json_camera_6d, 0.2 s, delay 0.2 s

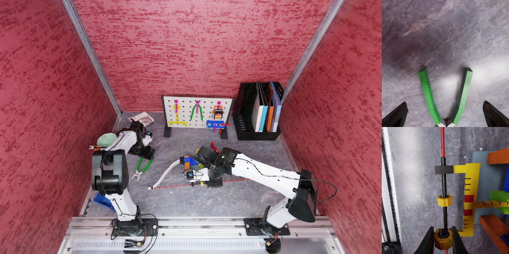R 84 254 749, -16 59 79, -9 -81 58, 21. L -271 167 921, 2 56 83, 95 25 -19, 96. Camera 879, 2 -63 -77
{"right": {"position": [0.084, 0.254, 0.749], "rotation": [-0.984, -0.022, -0.177, -0.086, -0.808, 0.582], "gripper": 0.021}, "left": {"position": [-0.271, 0.167, 0.921], "rotation": [0.309, -0.791, 0.529, 0.951, 0.248, -0.186], "gripper": 0.096}}

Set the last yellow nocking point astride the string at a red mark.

{"right": {"position": [0.075, 0.259, 0.761], "rotation": [-0.980, -0.031, -0.196, -0.089, -0.813, 0.575], "gripper": 0.000}, "left": {"position": [-0.271, 0.167, 0.921], "rotation": [0.309, -0.790, 0.530, 0.951, 0.247, -0.186], "gripper": 0.096}}
